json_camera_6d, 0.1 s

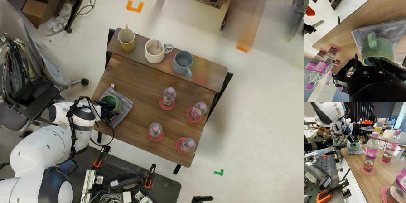R -190 49 1191, 56 2 83, -57 -71 40, 44. Camera 1264, 0 -24 -97
{"arm": {"position": [-0.190, 0.049, 1.191], "rotation": [-0.597, 0.700, 0.393, -0.571, -0.714, 0.404], "gripper": 0.044}}

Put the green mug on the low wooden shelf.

{"arm": {"position": [-0.190, 0.049, 1.191], "rotation": [-0.595, 0.701, 0.394, -0.572, -0.713, 0.405], "gripper": 0.040}}
